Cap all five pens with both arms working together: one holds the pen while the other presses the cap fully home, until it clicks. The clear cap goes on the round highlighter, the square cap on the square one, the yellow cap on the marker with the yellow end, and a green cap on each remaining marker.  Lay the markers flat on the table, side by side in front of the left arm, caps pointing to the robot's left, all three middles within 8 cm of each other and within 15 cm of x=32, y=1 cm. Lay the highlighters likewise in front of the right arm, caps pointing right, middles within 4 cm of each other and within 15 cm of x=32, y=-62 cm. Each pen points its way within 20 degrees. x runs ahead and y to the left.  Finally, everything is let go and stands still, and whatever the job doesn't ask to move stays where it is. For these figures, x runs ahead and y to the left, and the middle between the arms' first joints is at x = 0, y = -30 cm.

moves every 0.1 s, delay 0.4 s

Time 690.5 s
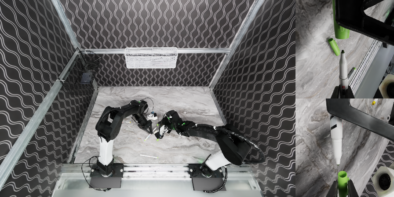C551 R519706358445570545446429545013 L505707339554571455554429455009

R499504495
R500504496
R501504497
R503505498
R504505498
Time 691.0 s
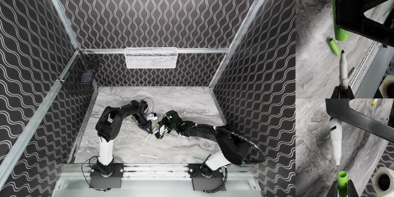C551 R519706357445570545446429545013 L505707339554571455554429455009

R504505498
R504505497
R503505498
R503503499
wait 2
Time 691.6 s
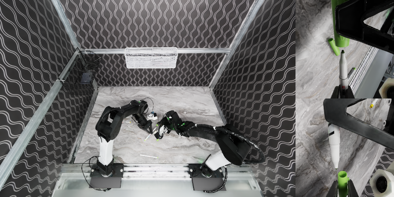C551 R518706357444570545446428544013 L505707339554571455555429455009

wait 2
R500500499
R499500498
R498500498
R498500498
R498501498
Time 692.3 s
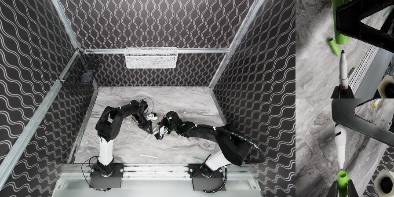C551 R519707356444570545446429545013 L505707339554571455555429455009

R498501497
R497500496
R497500496
R496499497
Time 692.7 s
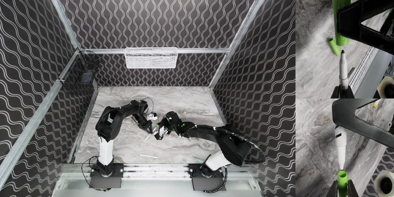C551 R519707356445570545446429545013 L505707339554571455555429455009

R496500496
R497500497
R498500498
hold
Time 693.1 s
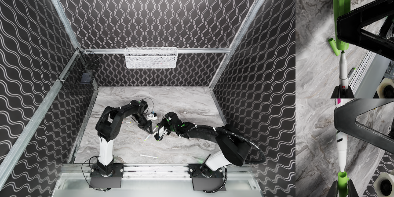C551 R518707355445570545446429545013 L505707339554571455555429455009

hold
R497500498
R495500495
R493500492
